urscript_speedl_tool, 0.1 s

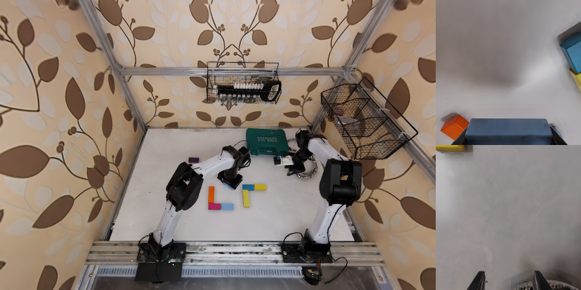R 361 817 494, -20 98 0, 1 0 100, 40. L 47 828 420, -3 100 -2, 80 1 -59, 60. Camera 889, -1 77 63, 100 1 0

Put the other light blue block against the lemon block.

speedl(in_tool([0.000, 0.000, 0.000, 0.00, 0.00, 0.00]), a=5) # right
rq_move(146) # right
speedl(in_tool([-0.056, 0.127, 0.010, 0.00, -0.02, -0.42]), a=5) # left
rq_move(205) # left
